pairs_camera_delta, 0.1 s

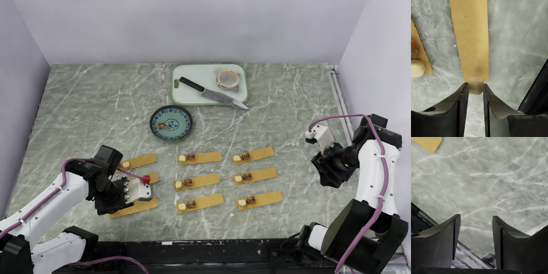R 345 112 910, -32 27 91, 65 -63 42, 40. L -269 207 937, 20 47 86, 21 84 -51, 19. Camera 955, 3 -52 -85

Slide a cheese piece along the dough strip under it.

R: position x=+0 y=+0 z=+0 rotation rx=+0.0 ry=+0.0 rz=+0.0 grip=-1 | L: position x=+0 y=-1 z=+0 rotation rx=+0.1 ry=+0.1 rz=+0.0 grip=-2
